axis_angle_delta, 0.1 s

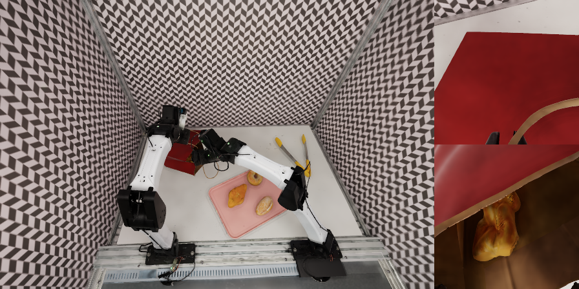R 367 175 187, 41 49 -77, 42 -85 -32, 87. L 439 259 262, 63 -9 -77, -23 -97 -8, 8. Camera -112 116 881, 62 -2 -78, -3 -100 0

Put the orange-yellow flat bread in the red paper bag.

right position: -1.0 -0.8 0.8; rotation: 0.48 -0.28 0.83 1.3; gripper: 8.8
left position: 0.0 0.0 0.0; rotation: 0.01 1.00 -0.02 0.1; gripper: 0.7
